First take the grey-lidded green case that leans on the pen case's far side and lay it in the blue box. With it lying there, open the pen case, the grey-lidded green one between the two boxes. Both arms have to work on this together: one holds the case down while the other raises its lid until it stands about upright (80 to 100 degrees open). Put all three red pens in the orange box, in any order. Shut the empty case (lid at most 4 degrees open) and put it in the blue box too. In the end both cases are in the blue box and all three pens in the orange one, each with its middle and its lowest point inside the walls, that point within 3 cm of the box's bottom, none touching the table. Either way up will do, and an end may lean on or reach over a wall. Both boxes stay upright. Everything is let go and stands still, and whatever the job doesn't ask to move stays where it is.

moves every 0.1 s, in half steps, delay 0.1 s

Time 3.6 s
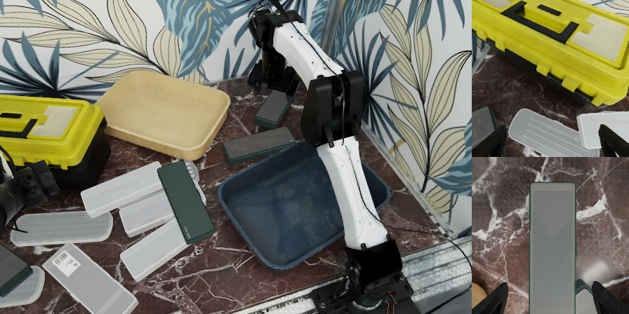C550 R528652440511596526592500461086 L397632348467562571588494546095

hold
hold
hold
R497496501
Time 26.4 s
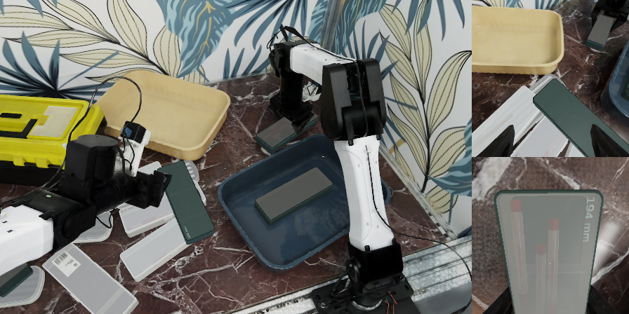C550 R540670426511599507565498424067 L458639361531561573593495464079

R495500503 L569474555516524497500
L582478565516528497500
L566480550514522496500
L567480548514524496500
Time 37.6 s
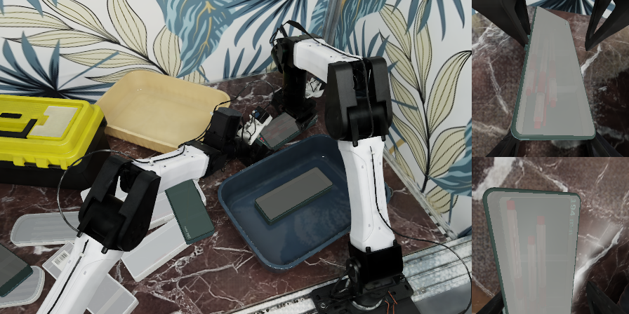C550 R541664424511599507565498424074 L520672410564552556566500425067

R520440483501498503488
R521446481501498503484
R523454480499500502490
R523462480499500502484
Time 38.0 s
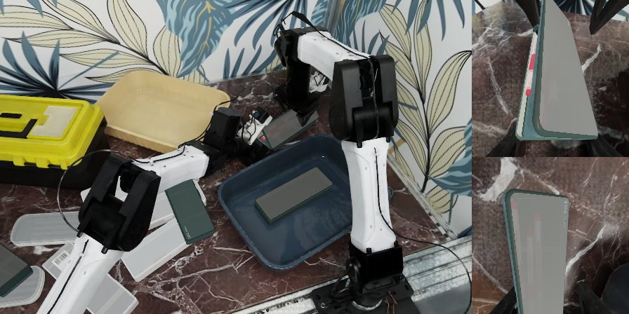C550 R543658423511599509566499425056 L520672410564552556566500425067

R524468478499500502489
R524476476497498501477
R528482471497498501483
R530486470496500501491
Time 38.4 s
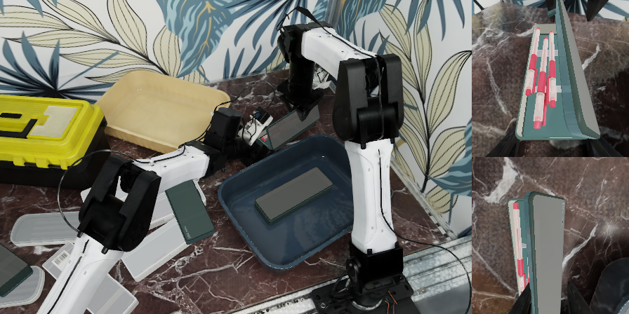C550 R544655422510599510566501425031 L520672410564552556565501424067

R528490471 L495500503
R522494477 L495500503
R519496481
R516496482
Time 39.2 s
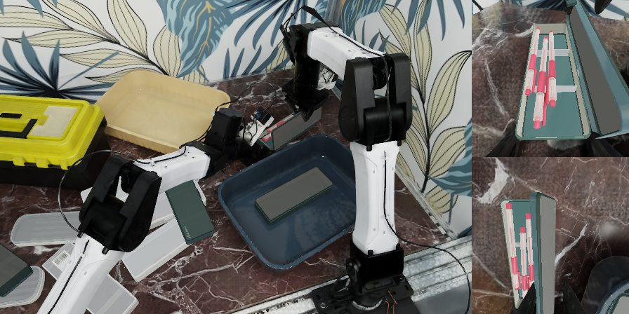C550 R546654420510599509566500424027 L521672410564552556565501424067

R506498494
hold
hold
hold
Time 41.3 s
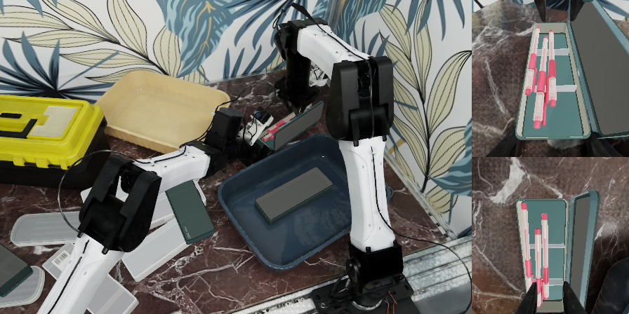C550 R542656425510599507565499424027 L520672410564553556566500425067

R483554516
R484554516
R483550514500500500500
R483544516
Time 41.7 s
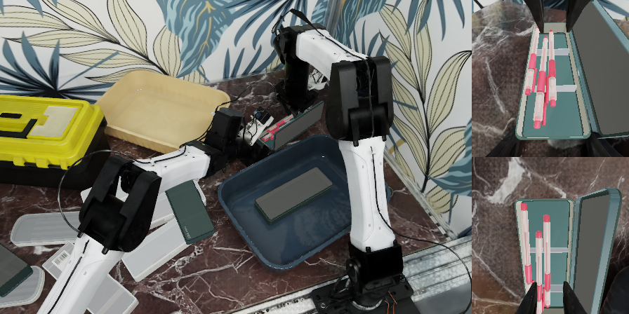C550 R541659425510599508565500424027 L520672410564553556566500425067

R483540514
R484538512
R484538512
R484536512
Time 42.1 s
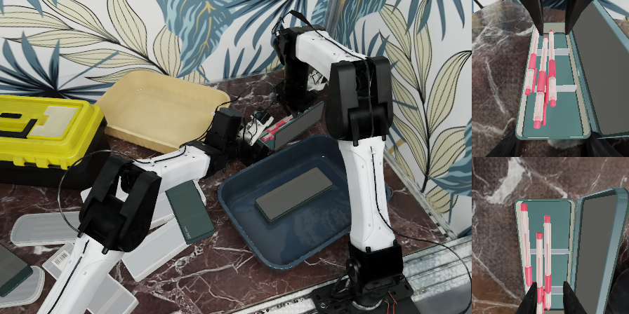C550 R541660426510599508565500424027 L520672410564553556566500425067

R486532510
R489516509
R493500508
R498490508
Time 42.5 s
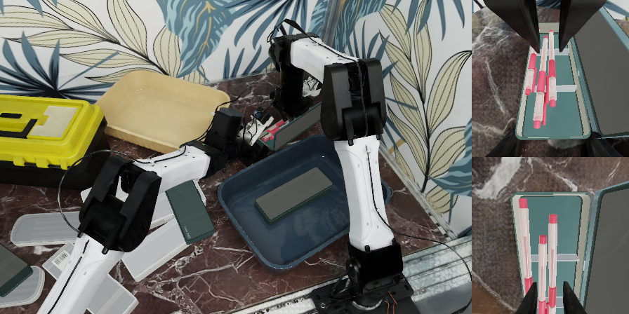C550 R540666426510599506566498425027 L520672410564553556566500425067

R500490506
R501490504
R501490504
R501492503
R502494501
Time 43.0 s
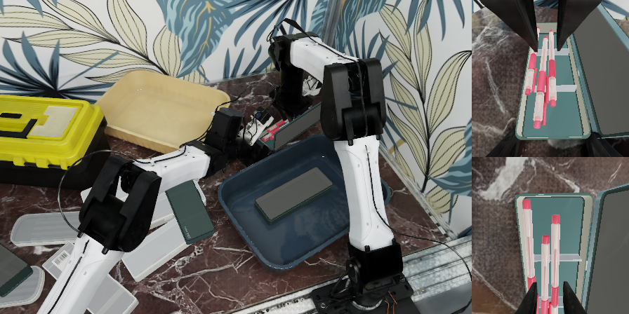C550 R539665427510599507565499424027 L520673410564553556566500425067

hold
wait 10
R501500498
R503502497
R503506499
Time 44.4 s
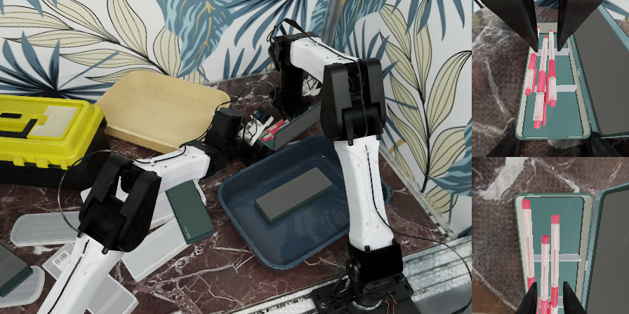C550 R540665426510599507565499424027 L520672410564553556566500425067

R502510501
R499512502
R499516502
R499510502
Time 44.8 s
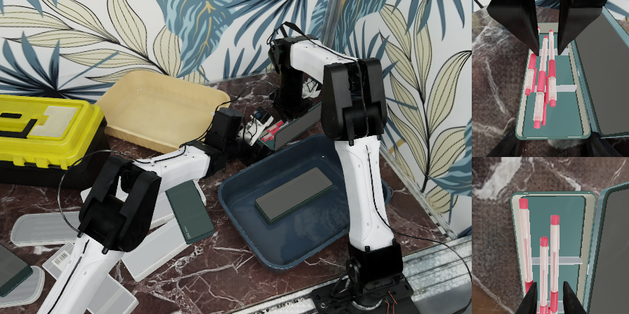C550 R540667426510599508565499424027 L520672410564553556566500425067

R499512502
R499514502
R500518500
R500514500
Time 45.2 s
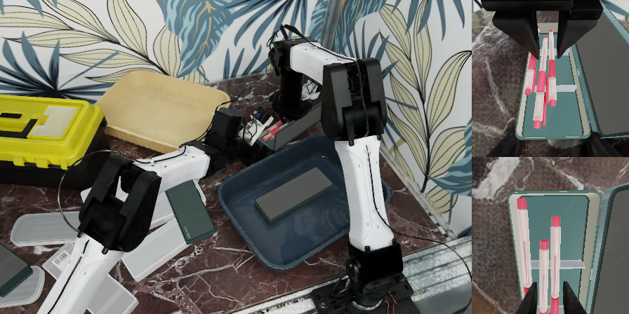C550 R539669427510599508565500424027 L520672410564553556566500425067

R500508500
R500506500
R500504500
R500504500
R500504500
R500504500
R500504500
R500504500
R500504500
R500504500
R500504500
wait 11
R500502500498500499482
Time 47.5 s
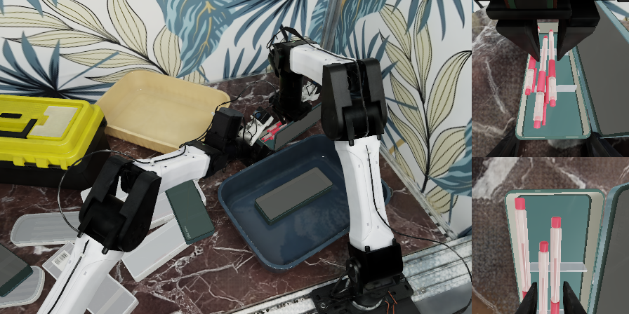C550 R540670427510599508565500424027 L520672410564553556566500425067

R500504500498500499482
R500504500500500500491
R501504498
R501504498
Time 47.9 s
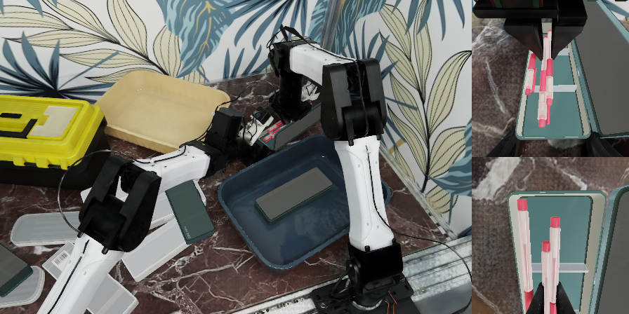C550 R539670427510599509565500424013 L520672410564553556566500425067

R501504496
R498470499498500499504
R497438503500498500500
R483414526509490505500
R476406545516482509500
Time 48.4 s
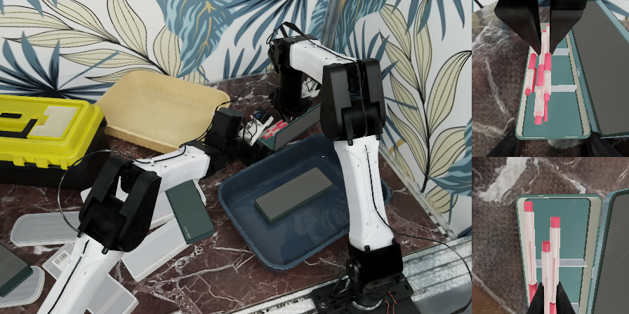C550 R539665429509599510566501424013 L520672410564553556566500425067

R466418554521472515500
R459436558520466517500
R454448559519462519500
R450448566521462519500
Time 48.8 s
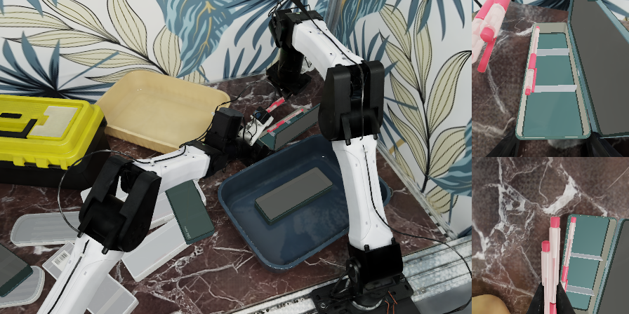C550 R535651439502597524573515433013 L520672410564553556566500425067

R462464542514470515500
R476478516507480511500
R488494492498488506500
R492496491498494506500
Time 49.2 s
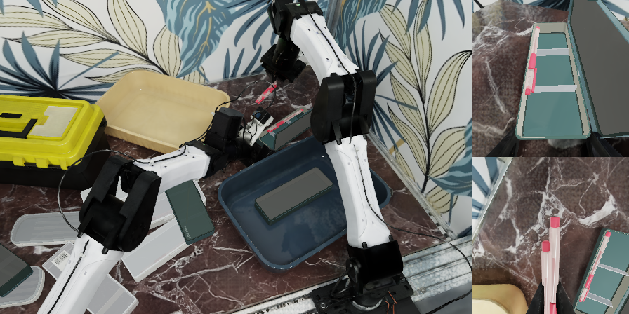C550 R530647446494595531580524444013 L520672410564553556566500425067

R492486498503496505500
R494482500503496505500
R494472505506496506500
R496470507507498504500
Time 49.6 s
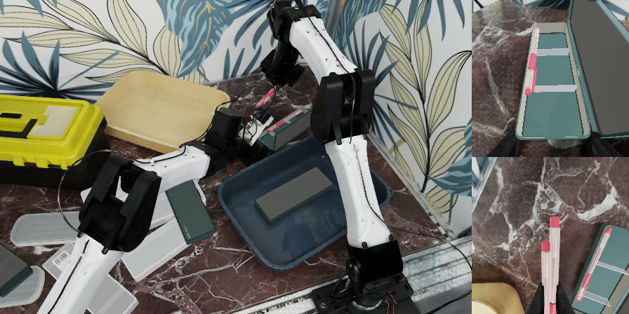C550 R529649445492596528581522445013 L520672410564553556566500425067

R499478504505500504500
R501478504
R501486503
R501488503
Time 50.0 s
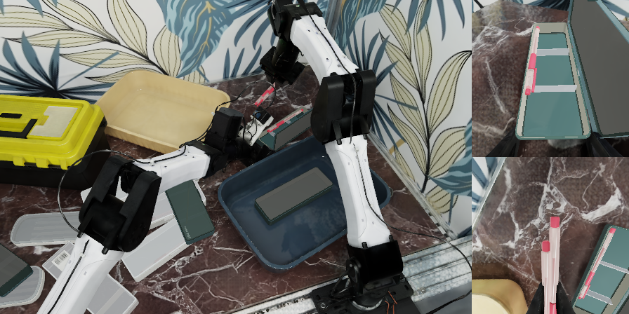C550 R528648445491595529581525446013 L520672410564553556566500425067

R502490501
R501498498
hold
R501502496
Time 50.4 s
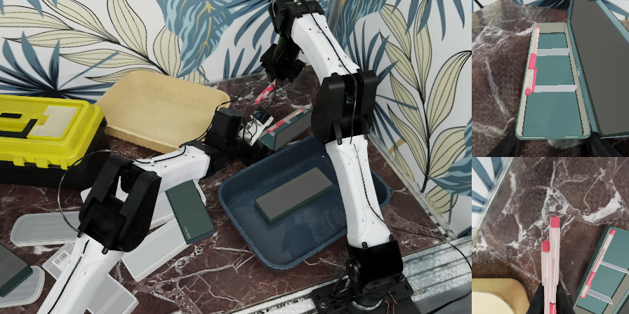C550 R528646446490595531581526447013 L520672410564553556566500425067

R501504496
R501504496
R501504498
hold
hold
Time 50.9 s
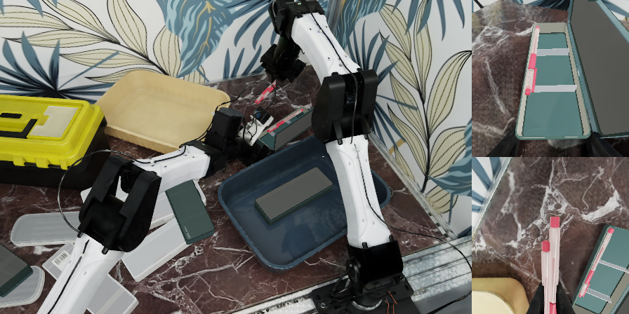C550 R529646445490595530581525447013 L520672410564553556566500425067

hold
R470500495503490503500
R440498490506480508500
R421496486509474511500
R397488489514466515500
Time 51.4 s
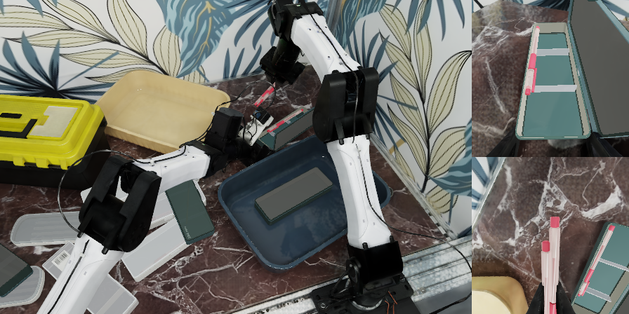C550 R527647444489595529581525448013 L520672410564553556566500425067

R385484491518462516500
R389484495517462518500
R393486494516462517500
R395488493516462517500
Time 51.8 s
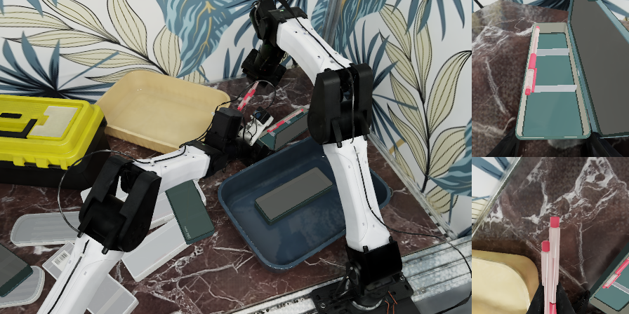C550 R512646441478593531587533463013 L520672410564553556566500425067

R397490489514464515500
R394492484514462515500
R390490482514462517500
R394492484514462517500
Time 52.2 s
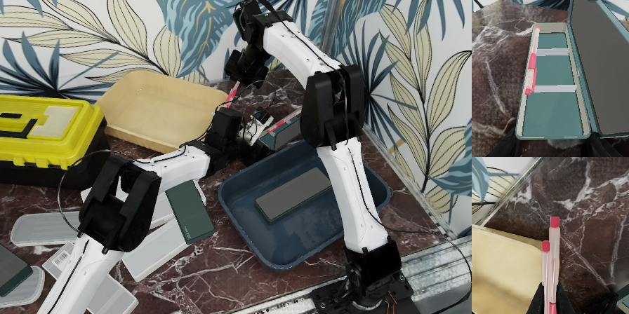C550 R498645439467589531589540478013 L520672410564553556566500425067

R393500486512462516500
R391504487512462516500
R388512488512462516500
R389546486508464513500
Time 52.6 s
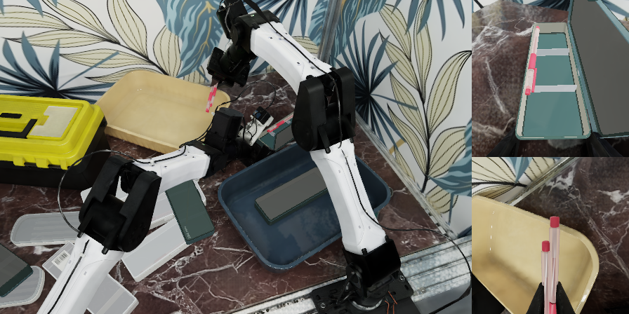C550 R485640436455584531587548495013 L520672410564553556566500425067

R394574484503466509500
R398586485503468509500
R423568493504476508500
R431570493504480508500
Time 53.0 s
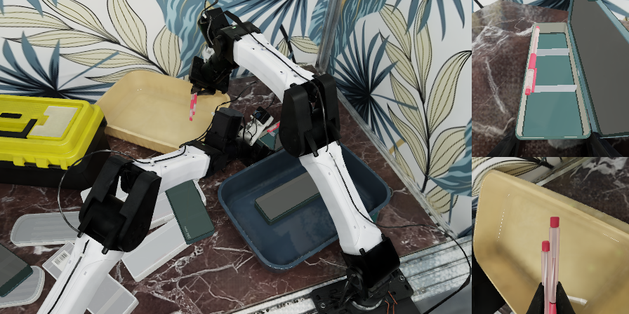C550 R471646433448581526585552508013 L520672410564553556566500425067

R434574496504482508500
R435588494503482505500
R438600489499482502500
R447598488497484501500
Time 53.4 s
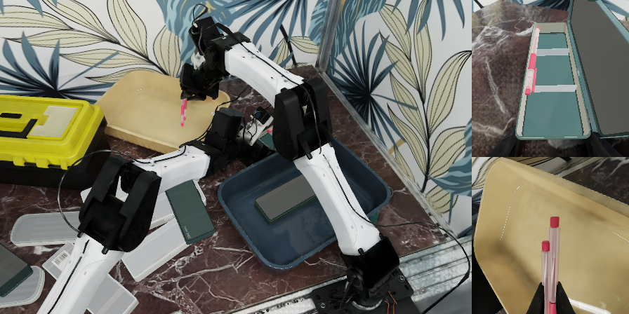C550 R464651433444579525583554514013 L520672410564553556566500425067

R457582491499488502500
R464568493499490502500
R468564494499490502500
R469568490497490501500
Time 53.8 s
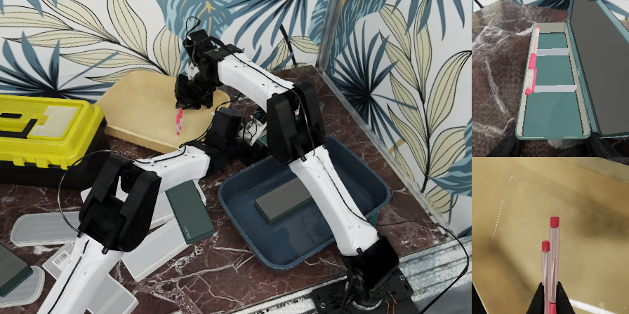C550 R461657432443579523582554516013 L520672410564553556566500425067

R469568490497490501500
R470564489499490502500
R470562489499490502500
R473564487497490501500
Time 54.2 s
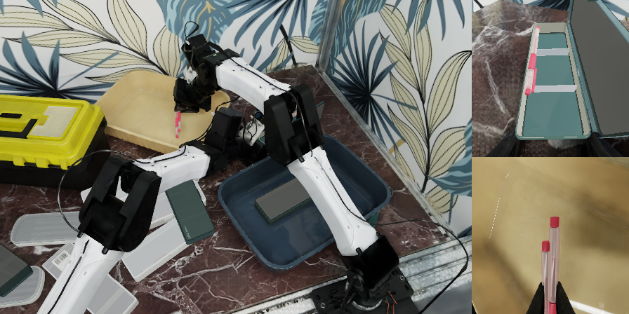C550 R459660433443579523582555517013 L520672410564553556566500425067

R474556488497490501500
R476554488498490499500
R479552487498492499500
R478550489498492499500
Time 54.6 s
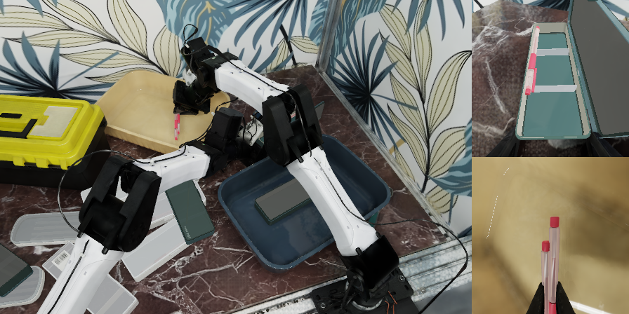C550 R459662432442579523582555518013 L520672410564553556566500425067

R478546489498492499500
R480546490498492499500
R482540490498492499500
R487520494
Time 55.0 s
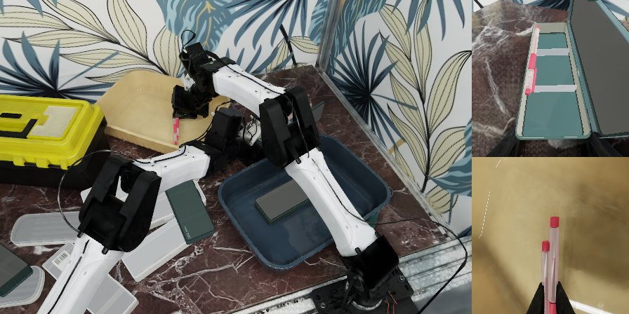C550 R457667431443579520582554519013 L520672410564553556566500425067

R494498500
R498488506
R499490504
R501492503
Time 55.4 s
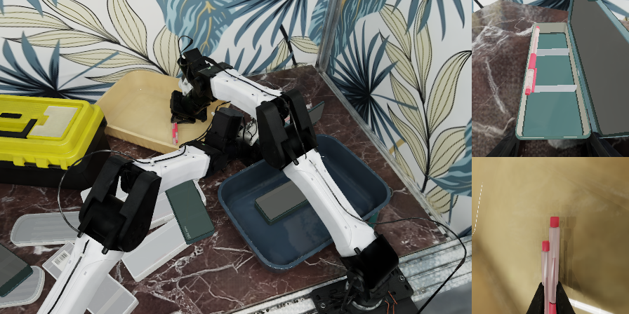C550 R456669431442579519581555520013 L520672410564553556566500425067

R501492503
R502494501
R502494501
R502496501
R502496501
R502496501
R502496501
R502496501
hold
R502496501
R502496501
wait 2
R502496501500502500518
R502496501500502500518
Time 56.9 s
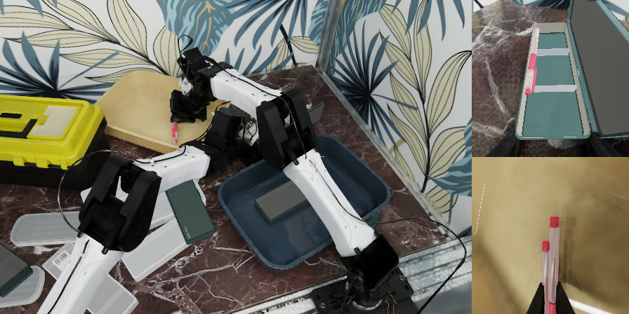C550 R456669431442579519581555521015 L520672410564553556566500425067

R500496500500502500512
hold
hold
hold
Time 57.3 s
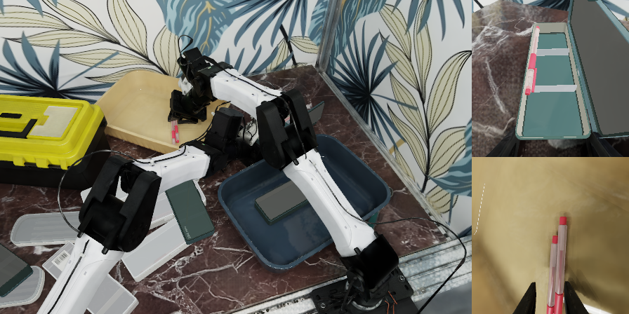C550 R456669431442579519581555521029 L520672410564553556566500425067

R511456504500504500500
R523416507500506500500
R548378515502512501500
R568354523504518499500
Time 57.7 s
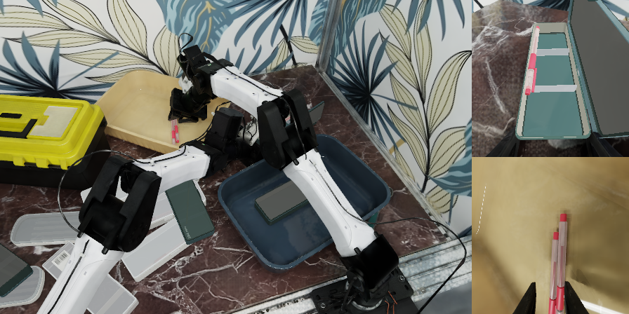C550 R456665430442579519581555519029 L520672410564553556566500425067

R592384527501524496500
R600424529499528491500
R600466523493528487500
R572502510490520486500
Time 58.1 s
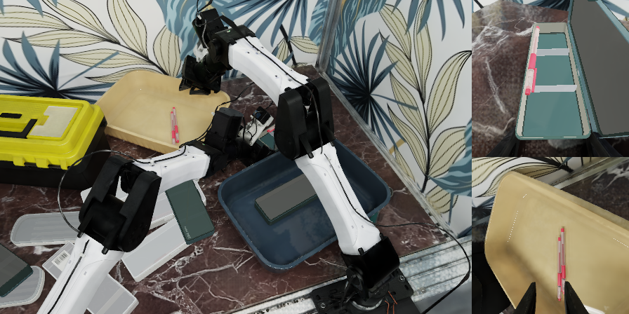C550 R468643436443577529582556512029 L520672410564553556566500425067

R570520509488522486500
R578524512488524484500
R593520517488528484500
R578506518493524487500
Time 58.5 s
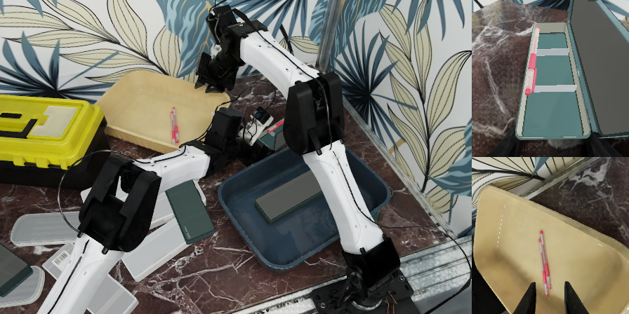C550 R479645437451582530586552501029 L520672410564553556566500425067

R583500524493526487500
R583502522493528487500
R594508521492530485500
R575504515493524487500
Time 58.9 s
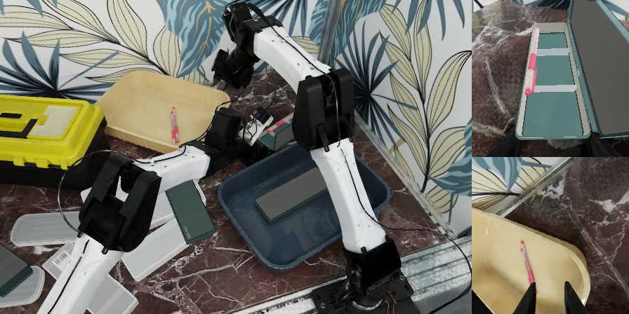C550 R491645441458585533587547488029 L520672410564553556566500425067

R582504513492526485500
R586508512490528484500
R594508513488530484500
R601510506487536481500
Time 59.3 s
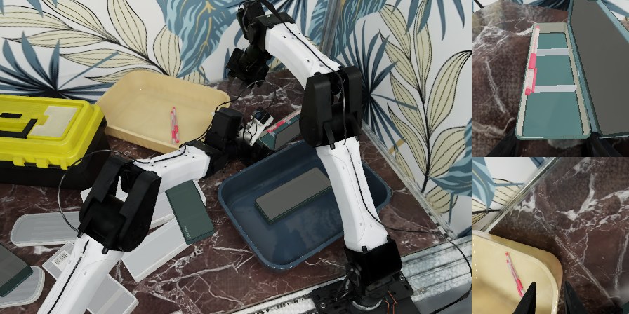C550 R502646444467588534587542475029 L520672410564553556566500425067

R606518497482540478500
R582526486481532479500
R577530469477532478500
R578536459474534477500
